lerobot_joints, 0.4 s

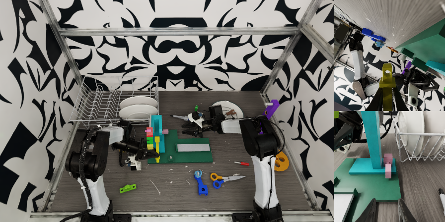R joints 15 131 77 7 -70 -45, 419 -32 62, -1 96 -26, 100 1 0, 31. L joints -6 108 57 -43 70 -116, 265 107 89, -16 -93 -33, 86 3 -50, 12. Camera -125 73 887, 63 -2 -78, -1 -100 1
{"right_j1.pos": 15.4, "right_j2.pos": 130.9, "right_j3.pos": 76.8, "right_j4.pos": 6.9, "right_j5.pos": -69.6, "right_j6.pos": -45.2, "right_grip.pos": 35, "left_j1.pos": -6.4, "left_j2.pos": 107.9, "left_j3.pos": 57.1, "left_j4.pos": -43.2, "left_j5.pos": 70.4, "left_j6.pos": -116.2, "left_grip.pos": 13}

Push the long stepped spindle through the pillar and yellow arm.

{"right_j1.pos": 15.4, "right_j2.pos": 130.9, "right_j3.pos": 76.8, "right_j4.pos": 6.9, "right_j5.pos": -69.6, "right_j6.pos": -45.2, "right_grip.pos": 35, "left_j1.pos": -6.1, "left_j2.pos": 107.4, "left_j3.pos": 58.0, "left_j4.pos": -43.2, "left_j5.pos": 70.3, "left_j6.pos": -116.9, "left_grip.pos": 0}
